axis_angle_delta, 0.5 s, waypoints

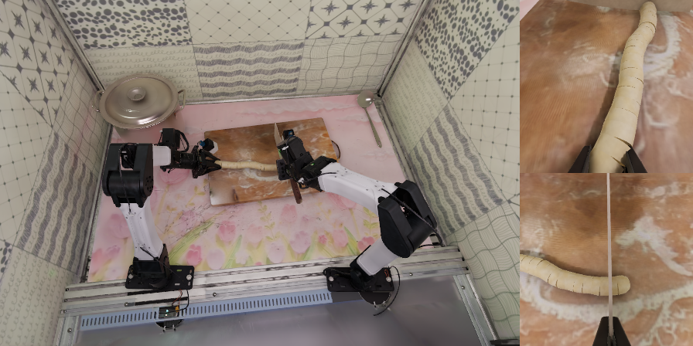R 344 -86 114, 63 14 -76, 22 -98 1, 3. L 390 161 34, 22 -85 -48, -97 -26 1, 26. Camera -185 20 944, 51 -1 -86, 1 -100 2

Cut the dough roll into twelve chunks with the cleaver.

right position: -0.4 -0.1 -0.6; rotation: -0.26 0.96 0.15 2.1; gripper: 0.0
left position: 0.0 0.0 0.1; rotation: -0.34 -0.93 -0.14 0.1; gripper: 2.5
